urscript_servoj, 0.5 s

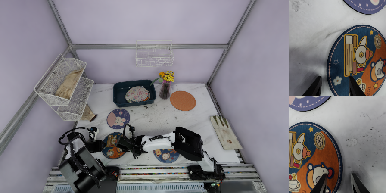R joints 76 124 83 -24 17 72, 164 161 20, 39 31 -87, 7 -95 -31, 39. L joints 43 66 22 -45 31 42, 162 333 26, 38 -37 -85, -6 -93 37, 40. Camera -131 58 877, 64 -1 -77, -2 -100 0
servoj([1.3281, 2.1618, 1.4501, -0.4265, 0.3024, 1.2542]) # right
rq_move(149) # right
servoj([0.7562, 1.1586, 0.3897, -0.7864, 0.5431, 0.7279]) # left
rq_move(143) # left

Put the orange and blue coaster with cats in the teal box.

servoj([1.3268, 2.1940, 1.4434, -0.3760, 0.3033, 1.2587]) # right
rq_move(151) # right
servoj([0.7407, 1.1881, 0.3512, -0.6786, 0.5348, 0.7109]) # left
rq_move(146) # left
